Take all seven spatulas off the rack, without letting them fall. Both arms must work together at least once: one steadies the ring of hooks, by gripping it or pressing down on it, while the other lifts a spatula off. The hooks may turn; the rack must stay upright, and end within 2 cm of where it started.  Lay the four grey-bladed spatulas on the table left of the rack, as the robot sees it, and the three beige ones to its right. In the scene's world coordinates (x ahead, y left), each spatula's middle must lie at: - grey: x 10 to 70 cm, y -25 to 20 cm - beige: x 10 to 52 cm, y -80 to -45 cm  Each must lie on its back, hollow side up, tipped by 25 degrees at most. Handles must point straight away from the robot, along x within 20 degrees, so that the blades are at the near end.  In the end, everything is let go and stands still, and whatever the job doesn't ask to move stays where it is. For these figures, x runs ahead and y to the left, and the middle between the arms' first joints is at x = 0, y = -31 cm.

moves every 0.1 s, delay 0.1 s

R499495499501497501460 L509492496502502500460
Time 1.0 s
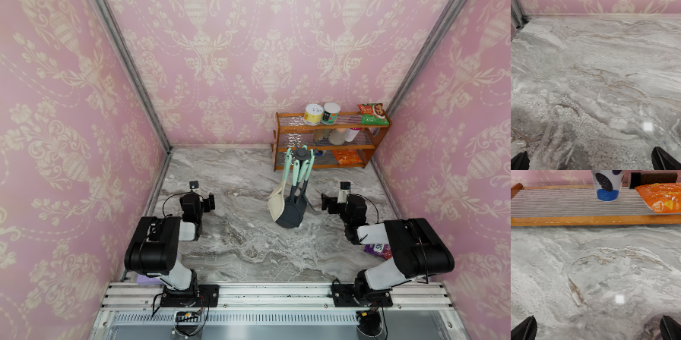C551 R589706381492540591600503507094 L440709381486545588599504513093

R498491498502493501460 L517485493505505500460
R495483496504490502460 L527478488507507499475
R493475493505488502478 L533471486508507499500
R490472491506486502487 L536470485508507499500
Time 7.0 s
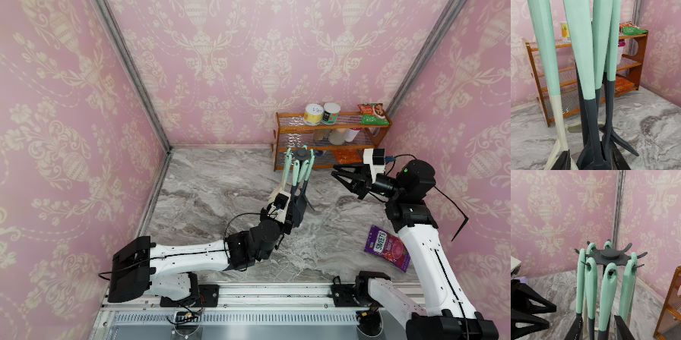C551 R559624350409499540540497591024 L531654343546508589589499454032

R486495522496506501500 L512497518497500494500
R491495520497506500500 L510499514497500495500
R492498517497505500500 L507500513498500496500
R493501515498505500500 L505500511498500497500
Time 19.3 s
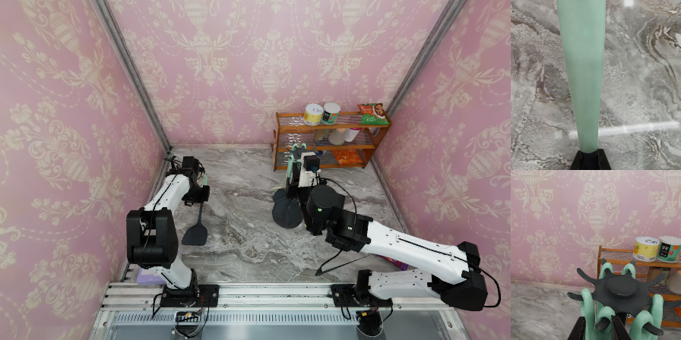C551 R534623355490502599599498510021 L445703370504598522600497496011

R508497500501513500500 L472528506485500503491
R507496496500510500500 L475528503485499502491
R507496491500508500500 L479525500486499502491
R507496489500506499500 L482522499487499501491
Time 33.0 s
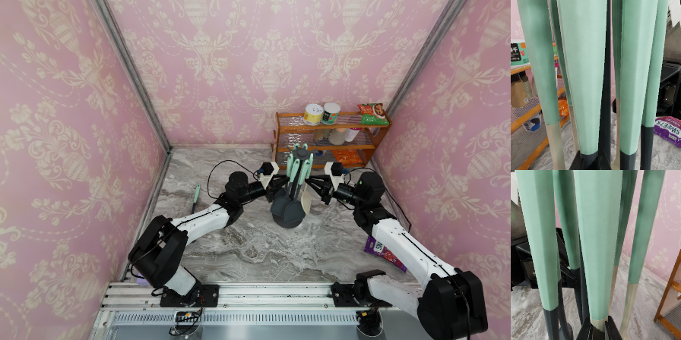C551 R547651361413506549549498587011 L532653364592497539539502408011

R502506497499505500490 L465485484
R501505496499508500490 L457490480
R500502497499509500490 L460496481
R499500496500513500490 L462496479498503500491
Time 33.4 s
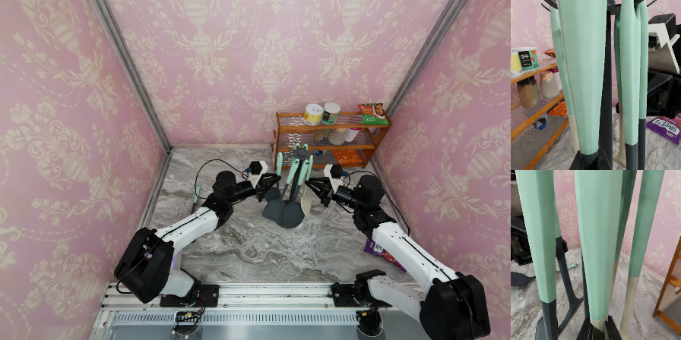C551 R547653360415507553553498585011 L522649361591495540540504409011

R499502496499518500490 L463495478497504500491
R500503497499517499490 L468497479497504500491
R501503499499520499490 L481499482497504500491
R502503501499523499490 L494505486497505501491
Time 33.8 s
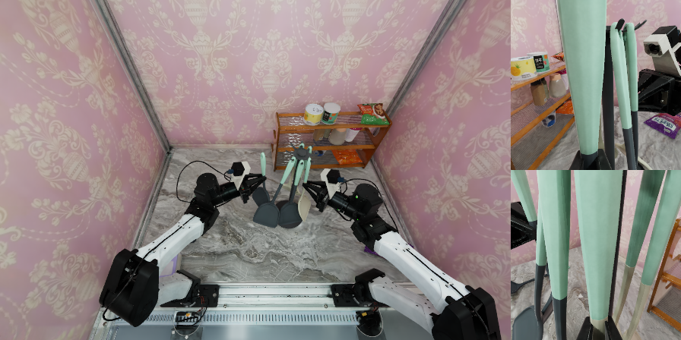C551 R545652357423506564564498577011 L511645358591493541541504409011

R501504500499526499490 L498510490496504501491
R503505501499527499490 L498509492496502501491
R504504503500528499490 L498509493496502501491
R505504503500529498490 L497508493497502501491
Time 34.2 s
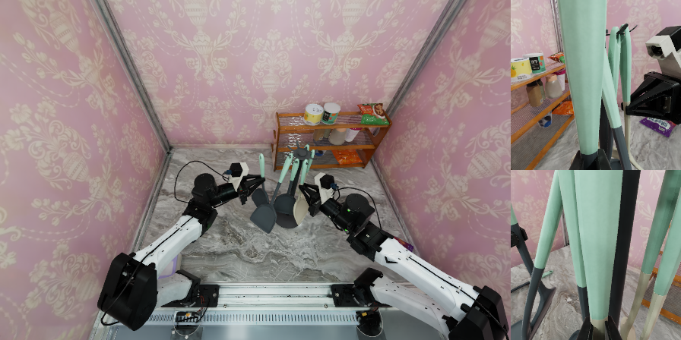C551 R541652355438507578578499562011 L510645356592494539539504408011

R504504504500530498490 L498506494497501501491
R503503505500531498490 L498502496
R502502506500531498490 L499499498
R502502505500531498490
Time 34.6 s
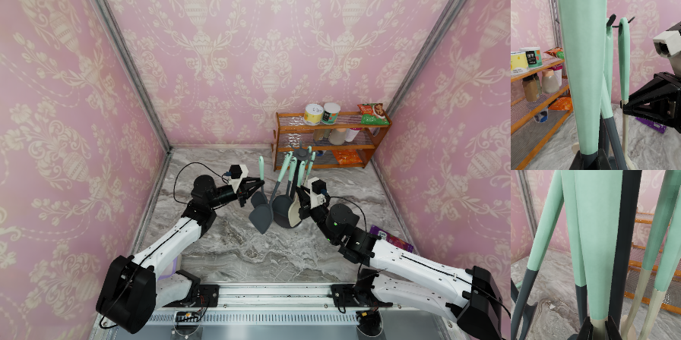C551 R539653354460507591591499541011 L510646355592495538538502408011

R502502504500529498490
R503501504500526497490
R504499502500521497490
R503497501500517497490
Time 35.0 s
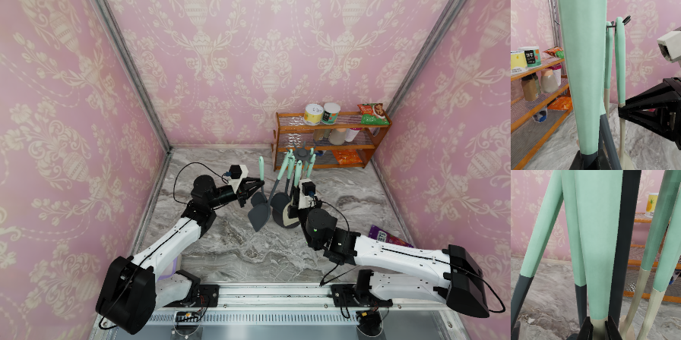C551 R537653354484506598599498516011 L510647355593496538538501407011

R503493496500512498490
R502490492500507498490
R501489484500504499490
R500489479
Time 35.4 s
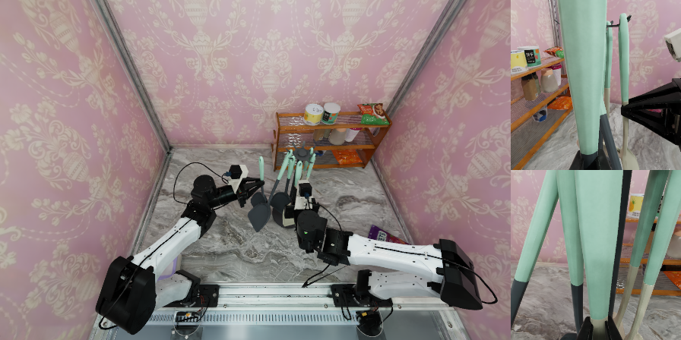C551 R537652352495506600600497505011 L510647355593496538538501407011

R499490476500500500490
R500490478
R501492482500500500490
R502493486
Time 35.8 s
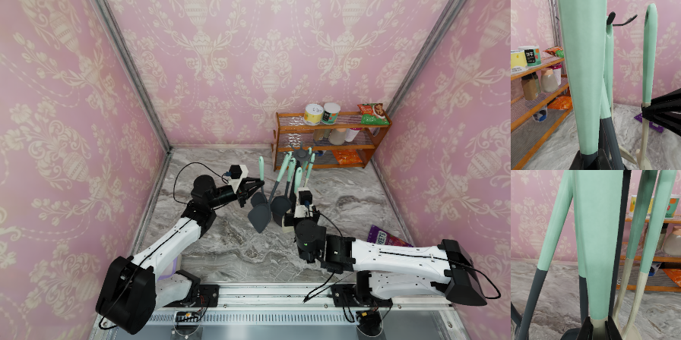C551 R536651345493507600600497507011 L510647355593496538538501407011

R504493489500501500490
R504492490
R504491491
R503492492500501501490
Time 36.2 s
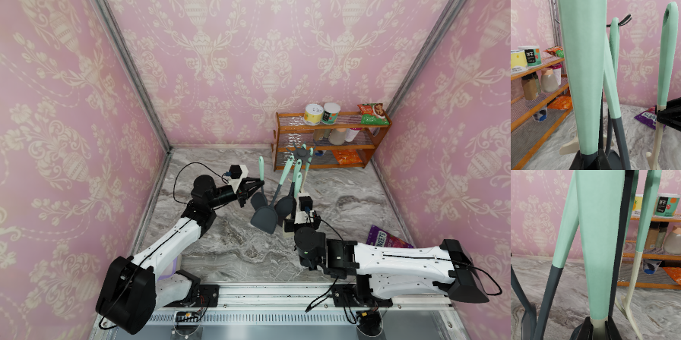C551 R535651341492507599600496508011 L510647355593496538538501407011

R503492492
R503492494
R503492496
R504492499
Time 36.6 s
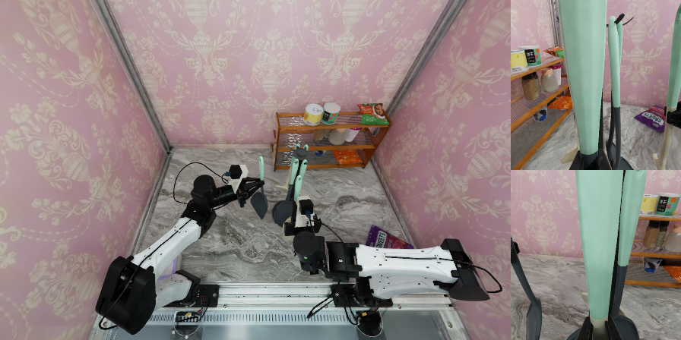C551 R535650338492507599600496509011 L510647355593496538538501407011

R504492500
R503492500
R503492500
R502493500
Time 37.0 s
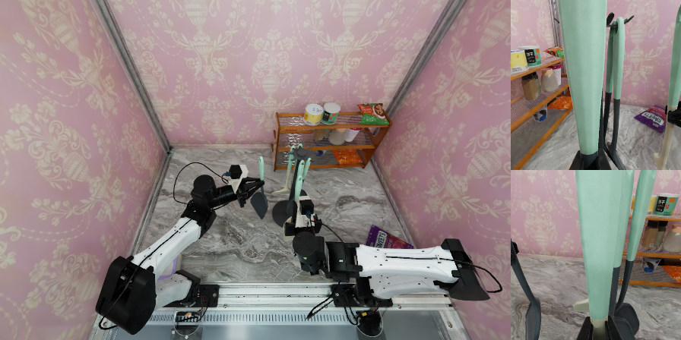C551 R536650338492507599600496508011 L510647355593496538538501407011

R502496500
hold
hold
hold
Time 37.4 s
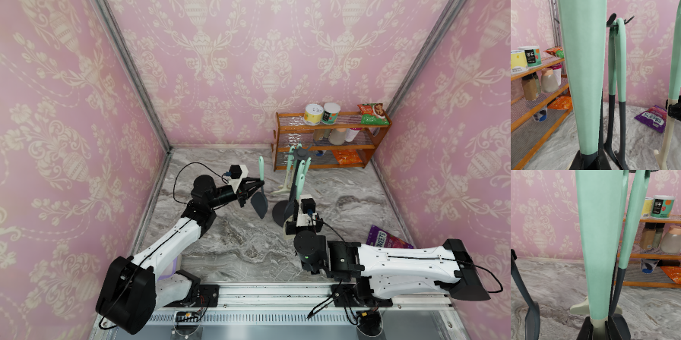C551 R536648338493507600600497507011 L510647355592496538538501407011

hold
hold
hold
hold
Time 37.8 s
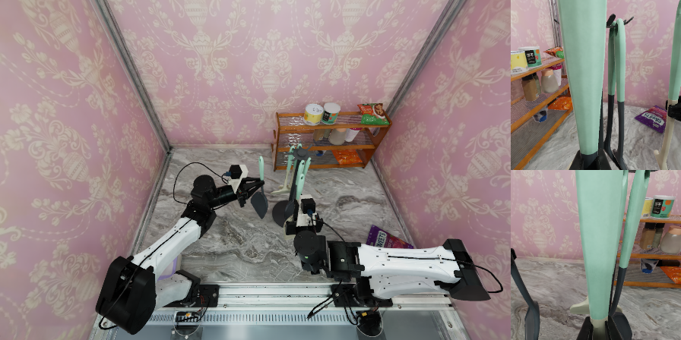C551 R536648338493507600600497507011 L510646355592496538538501407011

hold
R503502496499498502490 L496501500497498501491
R506504493498498505490 L493502499493496503491
R518510496493498507490 L486507502487493506491
R527519502489499507490 L480510504482490509491
R534526509485500504490 L478515509479488511491
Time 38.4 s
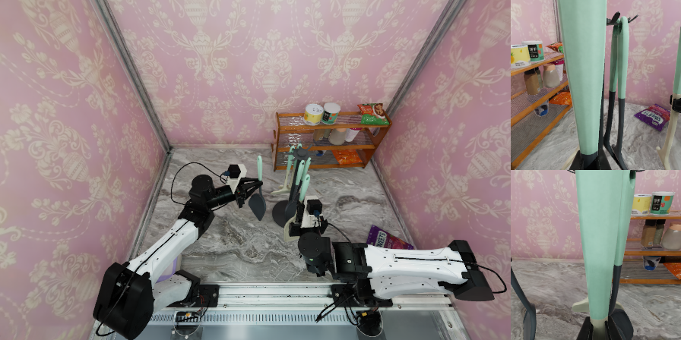C551 R539648337491509599600503509011 L507646355591500541541497409011

R536531514483500502490 L478523511478489512491
R531531514483499500490 L482528510479491511491
R528533515482498499490 L481533511479491512491
R526536516480498497490 L480533512479491512491
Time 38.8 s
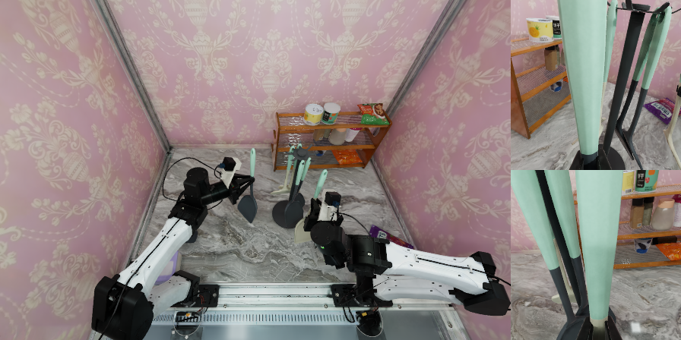C551 R552652341494521598599510504011 L501648358585514550552487416011

R521535514481497496490 L482528511481493511491
R520536515480496496490 L479532513480492512491
R519535516479496497490 L477536514478492513491
R514528512483496497490 L482531510481494511491
